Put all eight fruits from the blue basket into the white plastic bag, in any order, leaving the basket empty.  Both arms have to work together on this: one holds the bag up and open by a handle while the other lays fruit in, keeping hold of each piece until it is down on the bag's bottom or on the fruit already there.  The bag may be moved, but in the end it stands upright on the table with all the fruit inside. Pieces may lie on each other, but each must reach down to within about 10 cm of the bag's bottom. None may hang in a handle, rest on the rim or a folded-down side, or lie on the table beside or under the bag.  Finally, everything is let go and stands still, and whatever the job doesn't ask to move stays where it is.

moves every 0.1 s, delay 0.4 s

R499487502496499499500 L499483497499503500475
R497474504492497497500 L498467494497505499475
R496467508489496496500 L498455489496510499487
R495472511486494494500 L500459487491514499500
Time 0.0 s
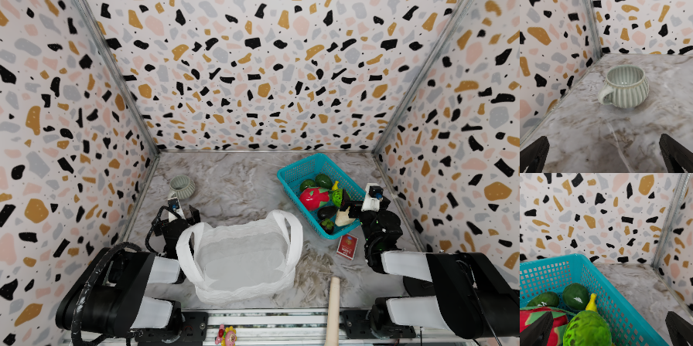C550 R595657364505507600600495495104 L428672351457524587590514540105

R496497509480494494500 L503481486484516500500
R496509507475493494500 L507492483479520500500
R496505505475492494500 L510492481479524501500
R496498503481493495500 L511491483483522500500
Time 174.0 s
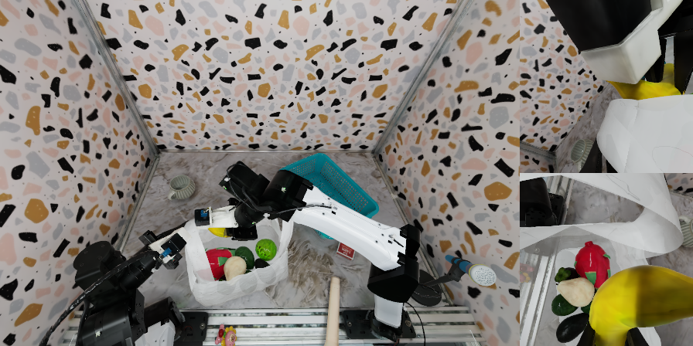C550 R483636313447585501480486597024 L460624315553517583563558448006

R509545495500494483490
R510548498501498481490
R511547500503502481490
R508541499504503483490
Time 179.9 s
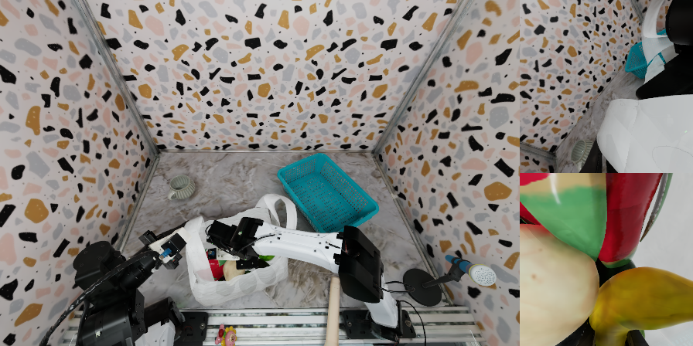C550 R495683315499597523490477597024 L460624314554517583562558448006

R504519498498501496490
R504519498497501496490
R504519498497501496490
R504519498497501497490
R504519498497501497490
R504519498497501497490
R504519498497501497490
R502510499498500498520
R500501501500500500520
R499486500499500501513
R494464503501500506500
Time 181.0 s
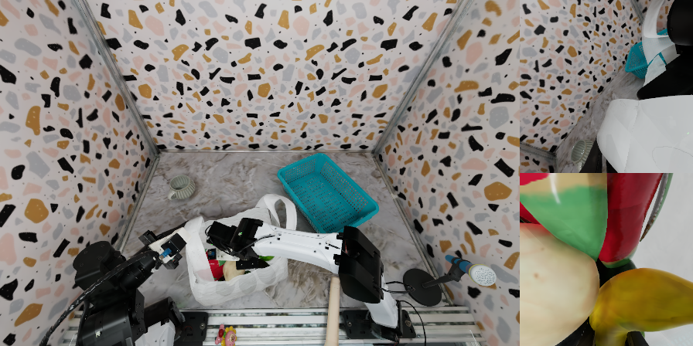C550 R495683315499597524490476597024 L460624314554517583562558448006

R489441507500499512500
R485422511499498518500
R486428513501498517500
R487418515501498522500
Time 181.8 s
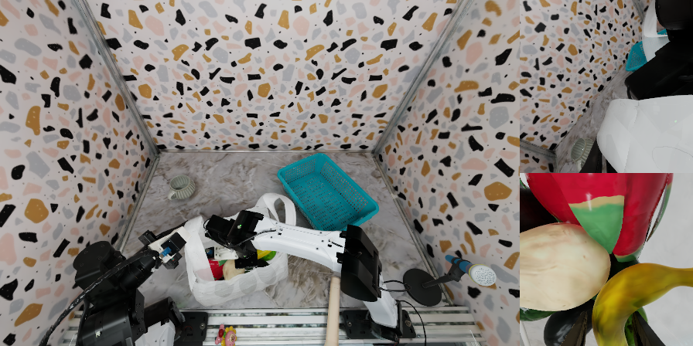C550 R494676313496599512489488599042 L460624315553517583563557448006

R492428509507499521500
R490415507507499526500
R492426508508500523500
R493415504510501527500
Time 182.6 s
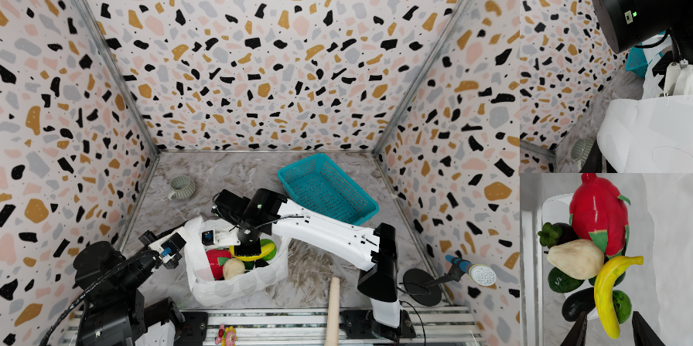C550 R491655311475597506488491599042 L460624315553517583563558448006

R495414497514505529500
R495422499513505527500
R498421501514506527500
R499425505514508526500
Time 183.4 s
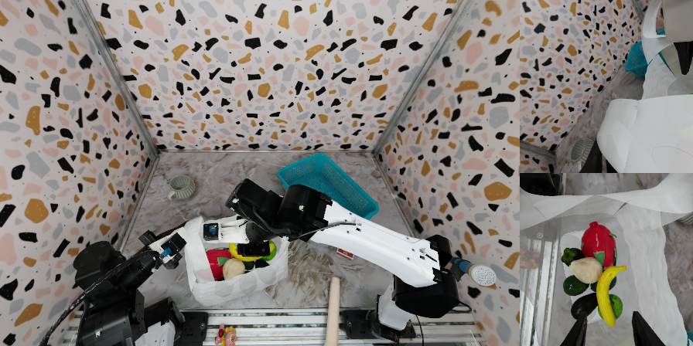C550 R491633306452587513492480598042 L460624315553517583563558448006

R498453513509505516500
R498453513509505516500
R499455511509504515500
R499462507507503513500
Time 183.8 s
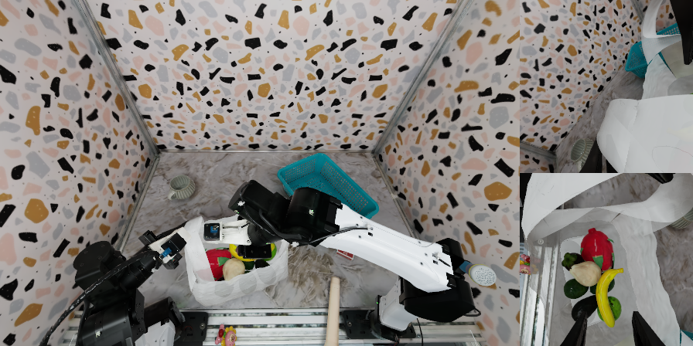C550 R491631305450585515493479597042 L460624315553517583563558448006

R498474505505502509500
R497490503502501504500
R497501502
R498506501
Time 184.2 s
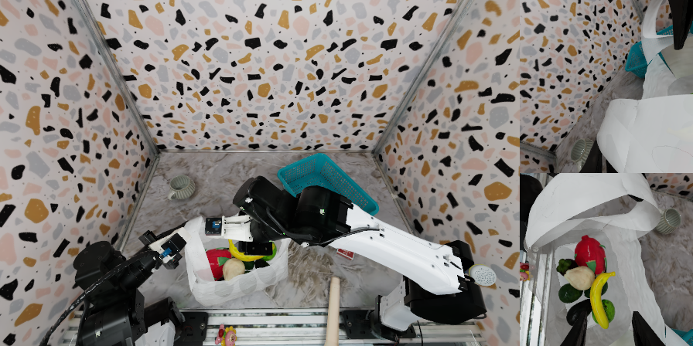C550 R491622307442578522499472596042 L460624315553517583563558448006

R498506501
R498506501
R498506501
R499505500
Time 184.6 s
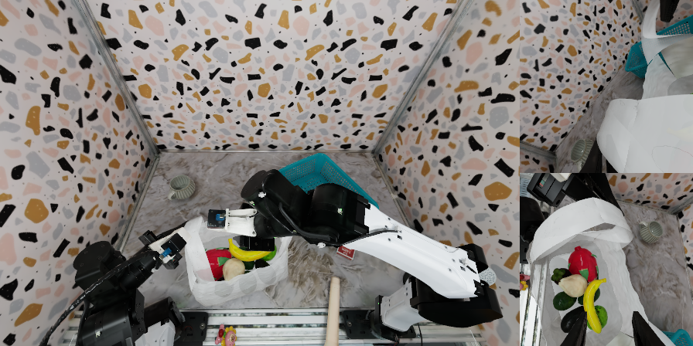C550 R491618307438575524501470595042 L460624315553517583563558448006

R499504500
R500502500
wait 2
L500500500500500500540
L500500500500500500540
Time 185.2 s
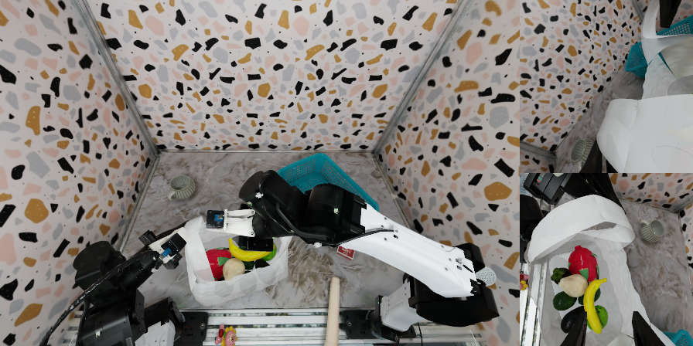C550 R490619308439575524501470595042 L460624315553517583563558448006

L500500500500500500540
L500500500500500501534
L492500496499498502527
L483500491498495503511
L478495489496490505500
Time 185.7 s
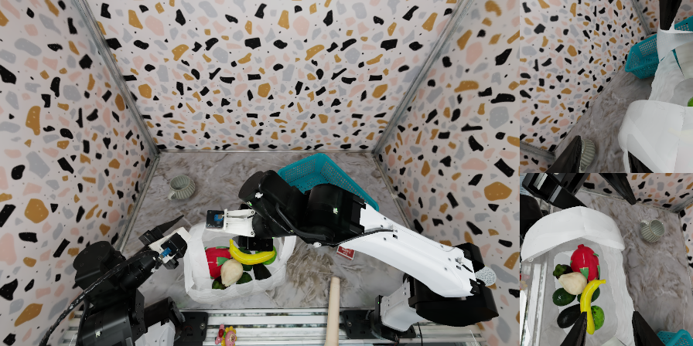C550 R490619308439575524501470595042 L460624314554517583563557448051

L485493487494491505500
L486498488494492504500
L477504492494489503500
L482508495495493501500
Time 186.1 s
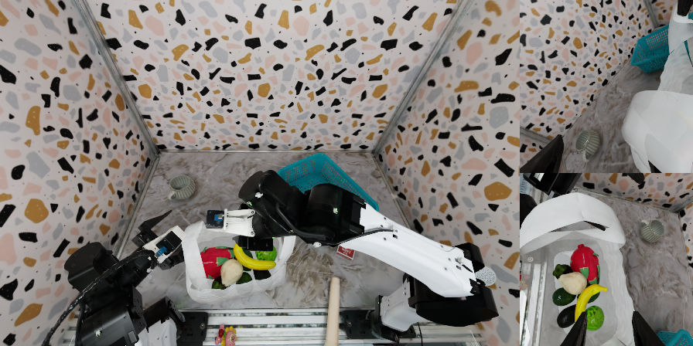C550 R490619308439575524501470595042 L452623315541520589568558456078

L485511499498499499500
L485511502501502499500
L479509504502500498500
L479508508503502496500
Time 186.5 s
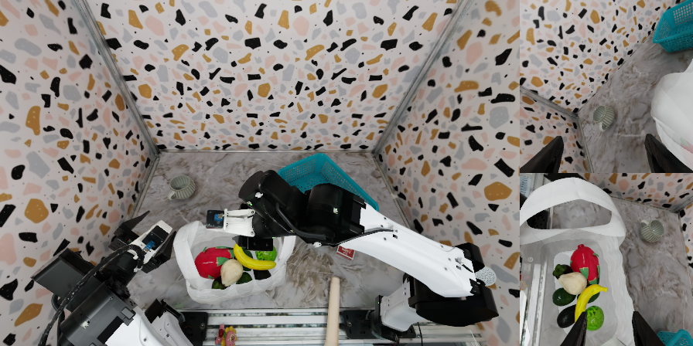C550 R490619308439575524501470595042 L441622313523528593572559464078

L484507511504504495500
L487505512504504496500
L488502512504504496500
L494500508504503497500
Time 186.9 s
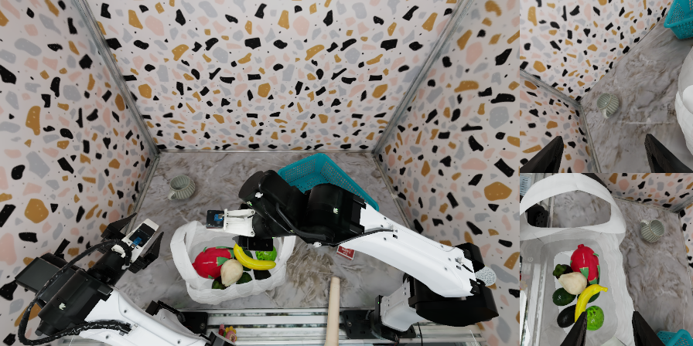C550 R490619308439575524501470595042 L433625315521529593574558465078

L497499508504504495500
L500499508503504495500
L501499509503505494500
L500500509502504494500
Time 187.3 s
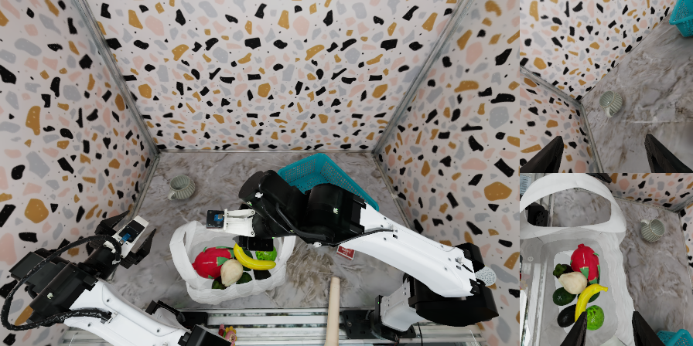C550 R490619308439576524501470595042 L427627318523528593574557465078

L500500509502504494500
L501500508502504494500
L501500508502504495500
L502501505502503495500
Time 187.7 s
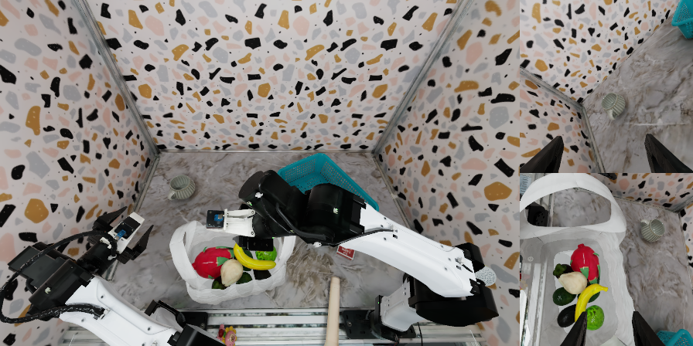C550 R490619308439576524501470595042 L426627320526526593574557464078

L504500502501503496500
L505501500501503496500
L506501500501503496500
L507500499501503497500
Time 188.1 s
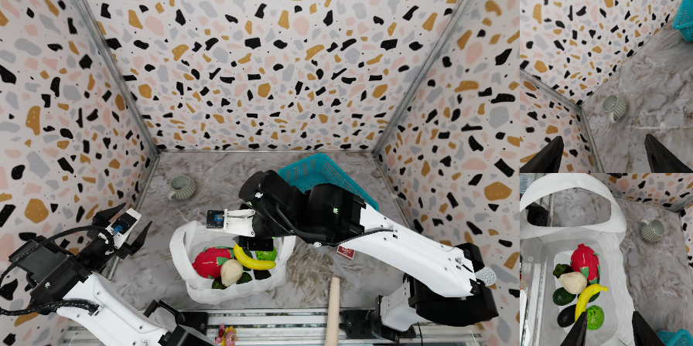C550 R490619308439576524501470595042 L424627323527525593574556463078

L507499499501503497500
L507500499501502497500
L506501499501502498500
L504501499
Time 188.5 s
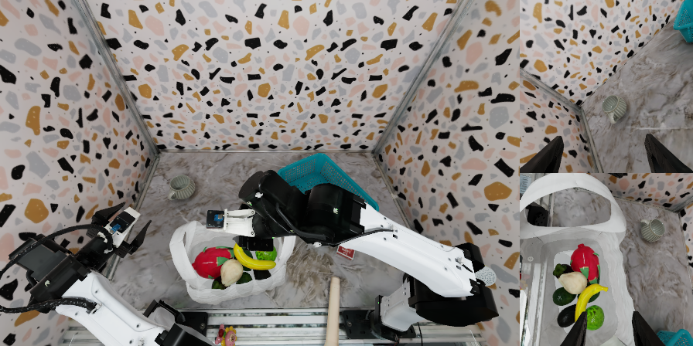C550 R490619308439576524501470595042 L424627323528524593575555463078

hold
hold
hold
hold
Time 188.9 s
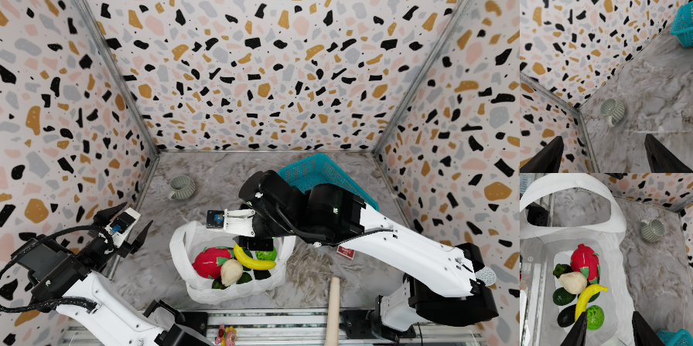C550 R490619308439576524501470595042 L425627323530523593575554462078

hold
hold
hold
hold
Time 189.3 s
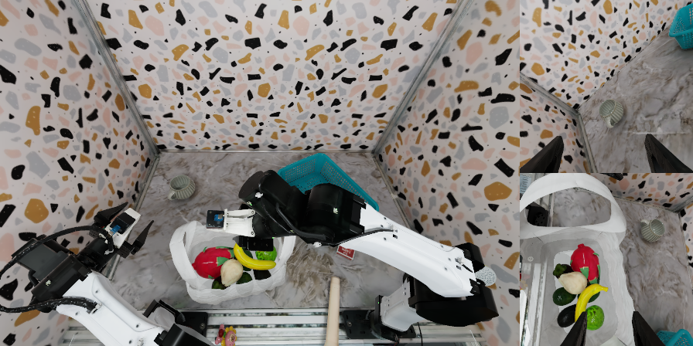C550 R490619308439576524501470595042 L426627323531522592576553462078

hold
hold
hold
hold
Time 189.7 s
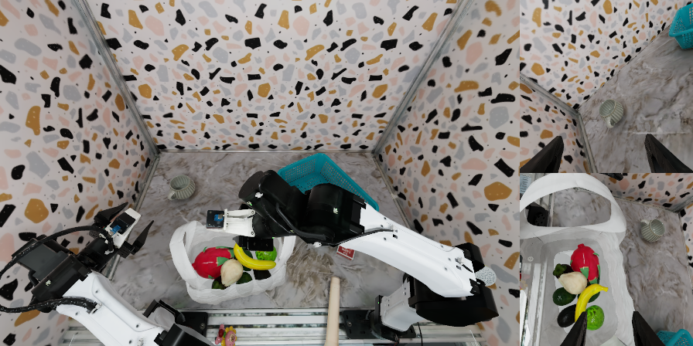C550 R490619308439576524501470595042 L426627323531522592576553462078

hold
hold
hold
hold
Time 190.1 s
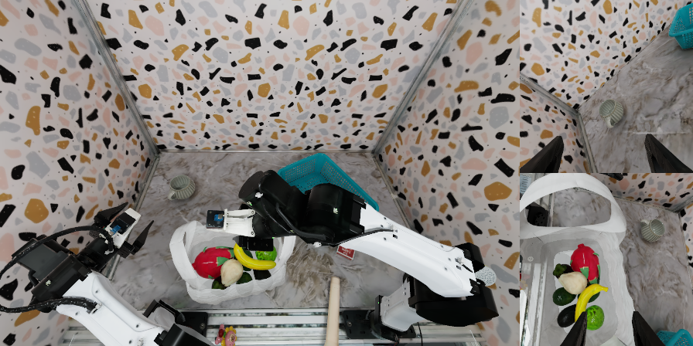C550 R490619308439576524501470595042 L426627323531522592575553462078

done
